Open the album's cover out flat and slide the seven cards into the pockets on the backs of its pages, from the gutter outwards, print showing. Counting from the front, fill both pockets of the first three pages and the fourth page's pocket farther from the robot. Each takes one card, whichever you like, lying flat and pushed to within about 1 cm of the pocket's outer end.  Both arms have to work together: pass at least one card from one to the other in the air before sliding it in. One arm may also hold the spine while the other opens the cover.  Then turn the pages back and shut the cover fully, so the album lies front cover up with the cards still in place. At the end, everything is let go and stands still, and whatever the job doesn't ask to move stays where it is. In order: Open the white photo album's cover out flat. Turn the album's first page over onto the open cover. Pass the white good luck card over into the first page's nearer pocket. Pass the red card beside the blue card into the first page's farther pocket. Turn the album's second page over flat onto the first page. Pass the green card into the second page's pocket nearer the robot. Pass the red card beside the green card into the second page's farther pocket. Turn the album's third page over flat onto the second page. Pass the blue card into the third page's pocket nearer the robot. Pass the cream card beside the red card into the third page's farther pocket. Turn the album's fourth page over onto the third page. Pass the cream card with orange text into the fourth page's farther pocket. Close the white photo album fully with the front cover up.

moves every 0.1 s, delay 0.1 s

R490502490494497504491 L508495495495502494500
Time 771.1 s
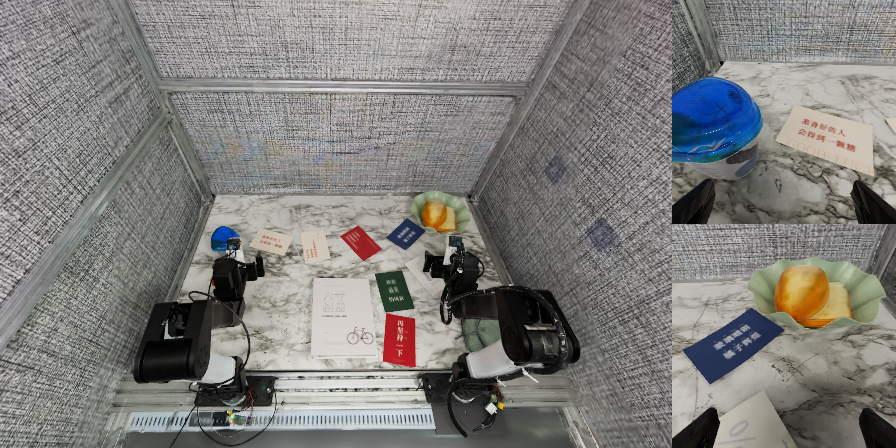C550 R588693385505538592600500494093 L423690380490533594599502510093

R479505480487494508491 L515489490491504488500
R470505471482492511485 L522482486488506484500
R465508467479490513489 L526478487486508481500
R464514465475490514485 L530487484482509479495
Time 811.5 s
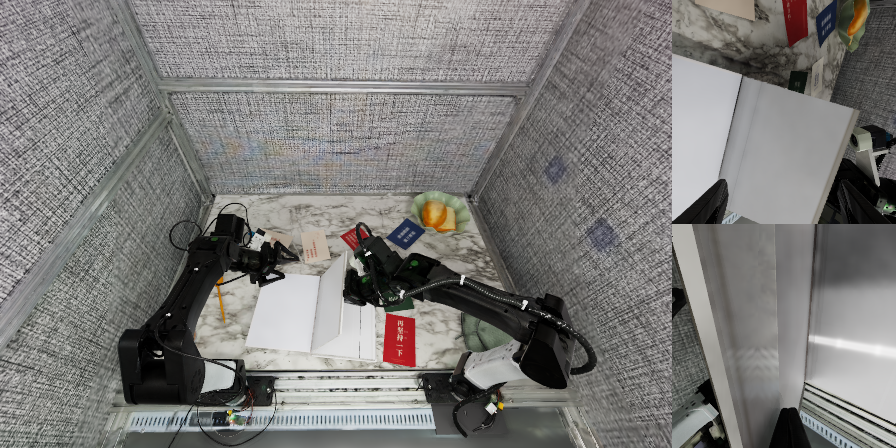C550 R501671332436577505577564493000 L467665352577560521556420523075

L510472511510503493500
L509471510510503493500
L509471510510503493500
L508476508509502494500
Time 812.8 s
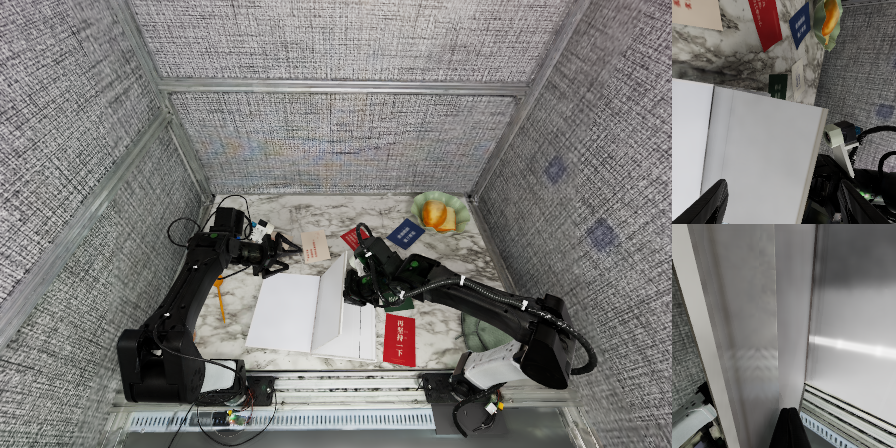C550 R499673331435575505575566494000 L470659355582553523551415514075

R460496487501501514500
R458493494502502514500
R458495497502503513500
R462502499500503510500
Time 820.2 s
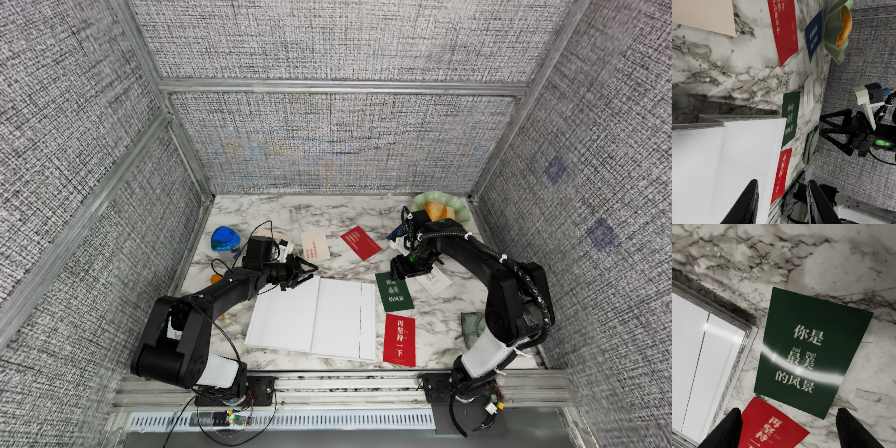C550 R550693361473596501590525535062 L485685360583546530544411514033

R520507496496496495505 L527514512499491499500
R523509499496496494500 L536516510499491499500
R519508495495496495500 L526514508499493499500
R518508496496496495506 L523512511499491499495
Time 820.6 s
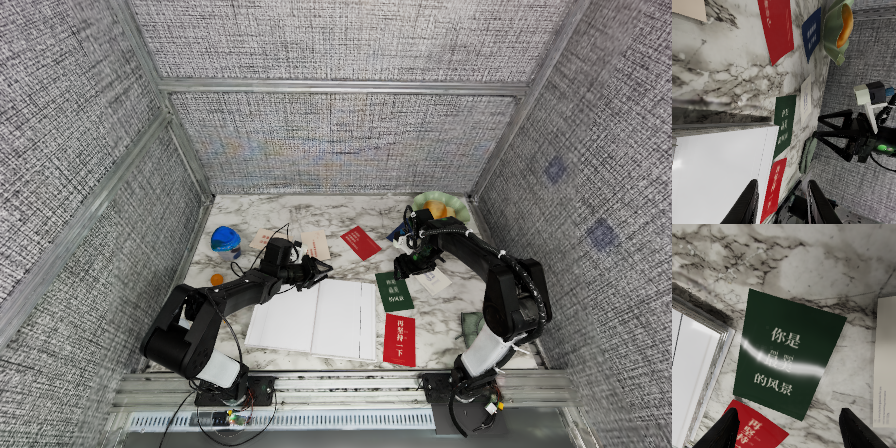C550 R555695364478598502590520538067 L497688361583547532544411516033

R519508496496496495506 L527510513500491498495
R522509498496496494500 L536511512501491498500
R519507496496497495500 L528506511502493498500
R518508496496496495506 L527502515503492497500
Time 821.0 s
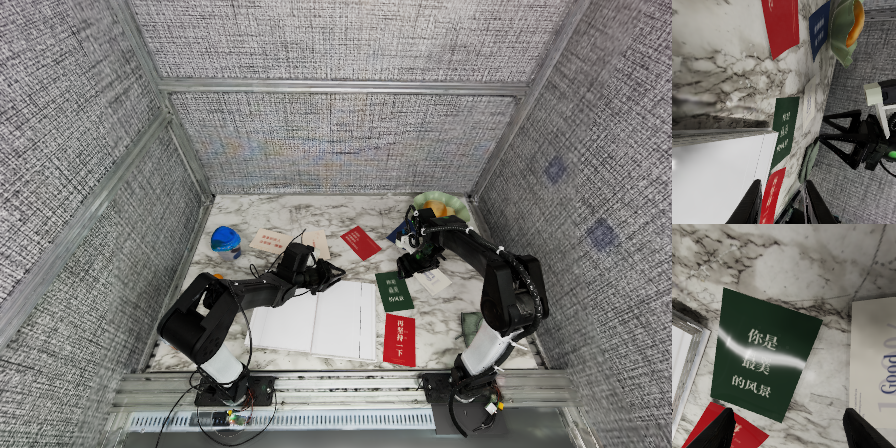C550 R559697366482598502590516541072 L506692361581548534544412519029

R519508497496496495506 L530502516503491497500
R522510500496496494500 L538506517503491498500
R518508497496497495500 L529506510501493498500
R518508497496496495505 L527506512502492498500
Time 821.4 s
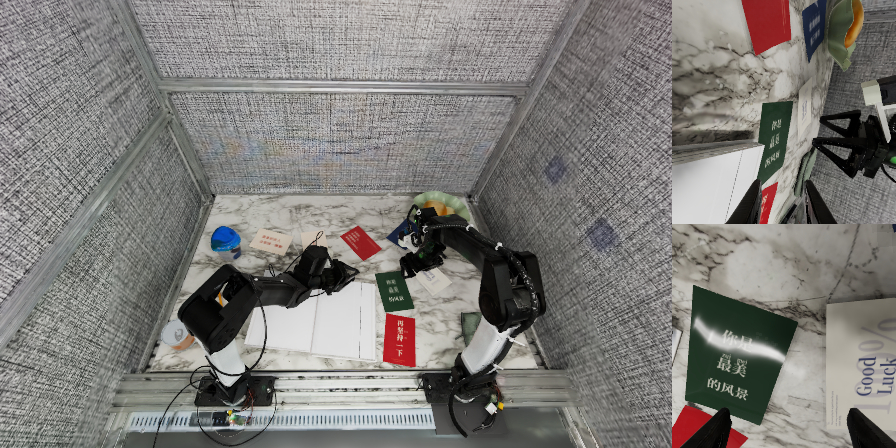C550 R564699369488599502589510544077 L519694362581547536543412519029

R519507498496496495505 L529506514502491497500
R522509500496496495500 L537509515502491498500
R518508497496497496500 L528508510501493498500
R518508497496496496506 L527508510501493498500
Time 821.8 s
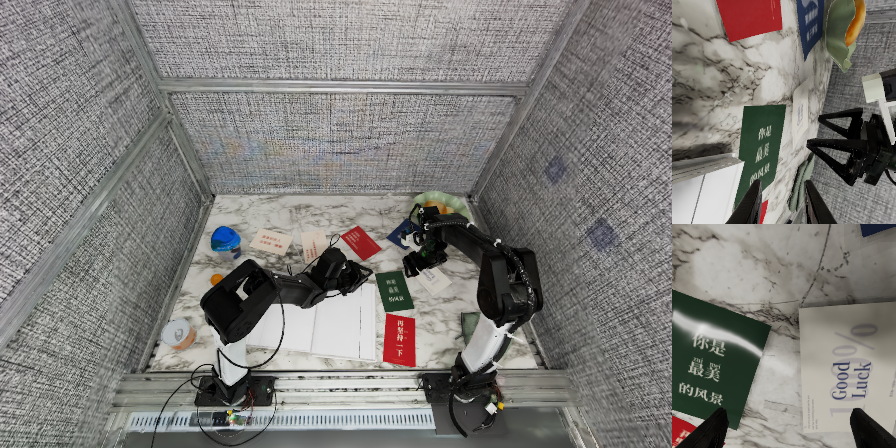C550 R569701372492600503588505547081 L530696363579546540542411520029

R518508497496496495506 L528509512501492498500
R520509499496496495500 L534511513501492498500
R518508497496497496500 L527511509501493498500
R516507496496497496506 L521510507500494498500
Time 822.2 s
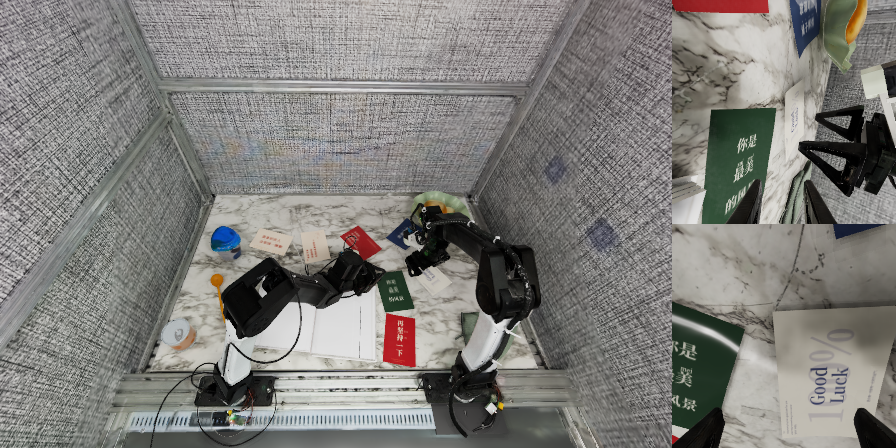C550 R572703374496600504587502549086 L539697365578545542540411521029

R514506495496497497506 L516509510500493498500
R513506494496497497500 L517509510501494499500
R512506493495498498500 L515510508500494499500
R511506492495498498500 L512511506500495500500
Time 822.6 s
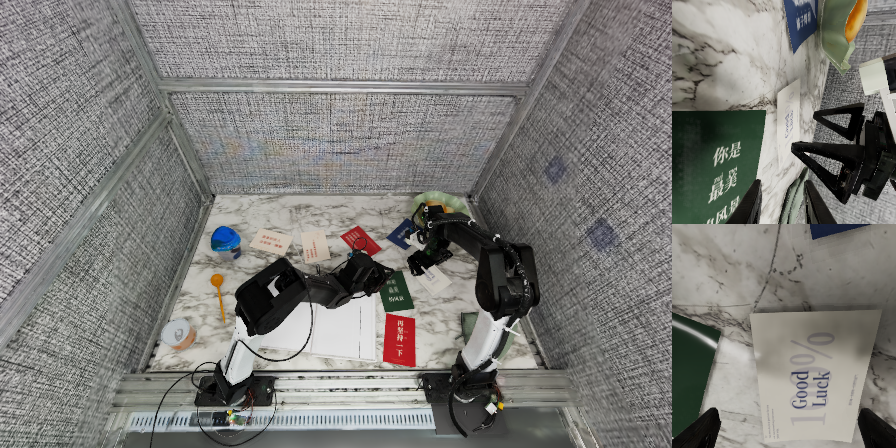C550 R576704376499600505586498552091 L547698366578544545538410521029

R510506492495498498500 L508512506500495500500
R509505491495499498500 L506513506499496500500
R508505491495499499500 L505514505499496500500
R508505491495499499500 L506514505499496500500
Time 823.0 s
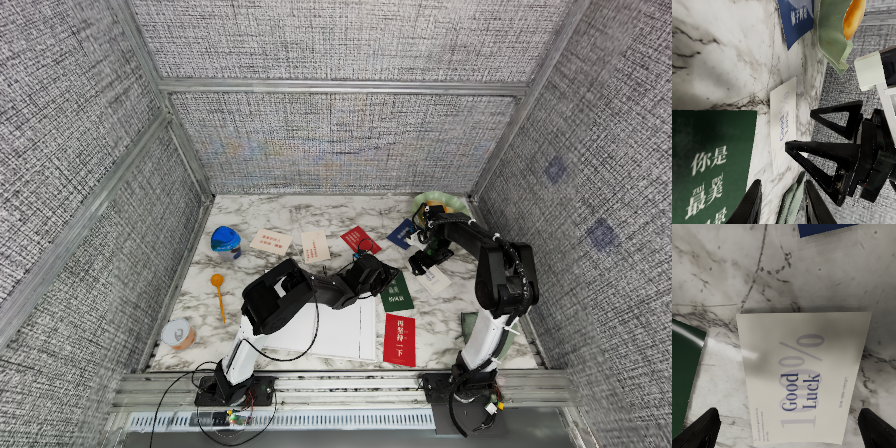C550 R577704377501600505585496553091 L549698367577543546538410521029

R508505491494499499500 L506513504499496501500
R507505490494500499500 L504512504499497501500
R506504489494500500500 L501511504499497501500
R505504487494500500500 L498513504499497501500
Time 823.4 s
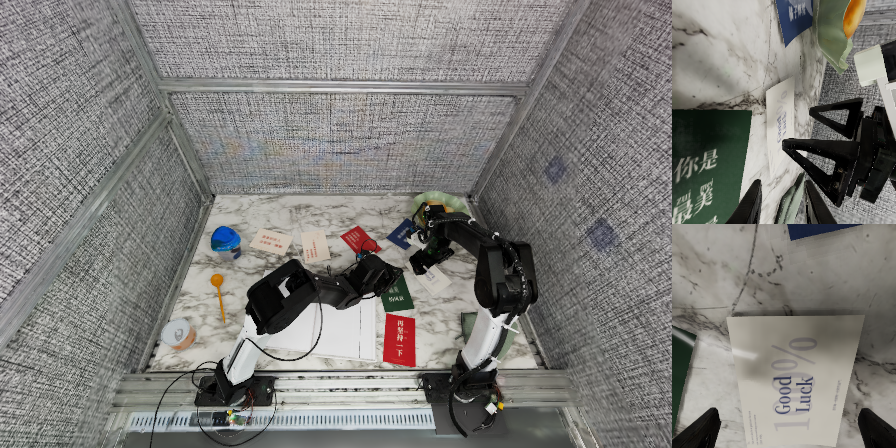C550 R578705378502600506584495554091 L552698367577543547537410521029

R505503487494500500500 L497514504499497501500
R505503487494500500500 L497514503499497501500
R504503489495500500500 L497514503499497501500
R502503490495500500500 L497511503
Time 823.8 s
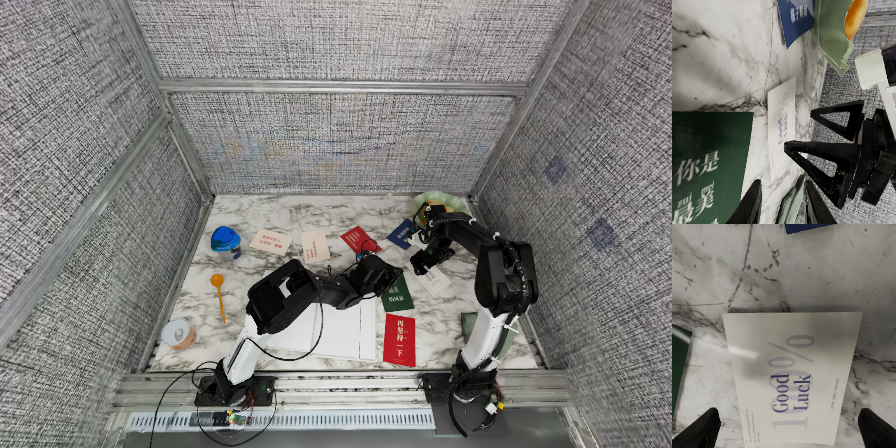C550 R579705377502600505584496554091 L552700368577543548538410522029

R500503492496500500500 L498505502
R500502494
R500501497
hold
